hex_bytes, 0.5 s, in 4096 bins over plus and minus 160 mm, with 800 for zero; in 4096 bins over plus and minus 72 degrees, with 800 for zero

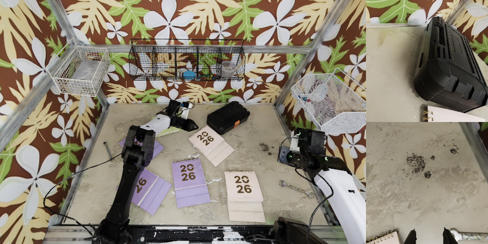R 433 629 323, 20 82 53, 94 0 -35, 29. L 69 758 572, 79 59 17, 54 -53 -65, 34. Camera 795, 0 78 63, 100 0 0

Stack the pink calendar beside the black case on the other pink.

800800800800800800B2D7987B1860800800800A55
